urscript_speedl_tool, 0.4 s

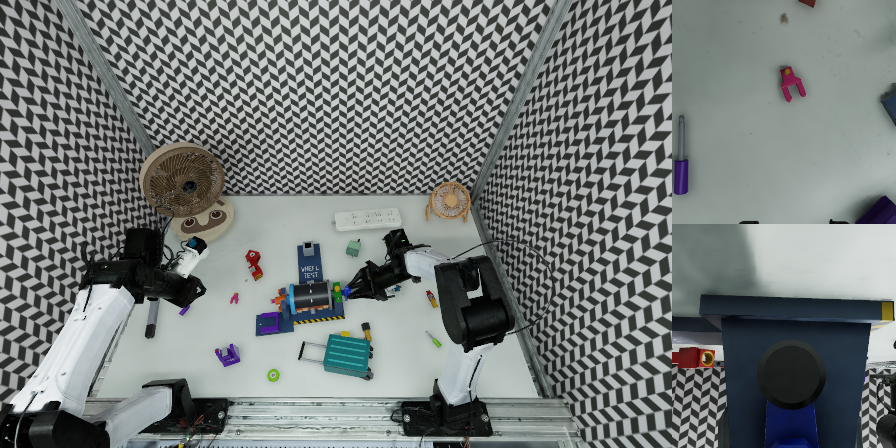R 36 793 410, -82 57 -7, 13 6 -99, 24. L -348 686 362, 17 91 38, 91 1 -42, 26. Camera 871, -1 77 64, 100 1 0

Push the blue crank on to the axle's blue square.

speedl(in_tool([-0.011, 0.000, 0.016, 0.00, 0.00, 0.00]), a=5) # right
rq_move(228) # right
speedl(in_tool([0.000, 0.000, 0.000, 0.00, 0.00, 0.00]), a=5) # left
rq_move(185) # left
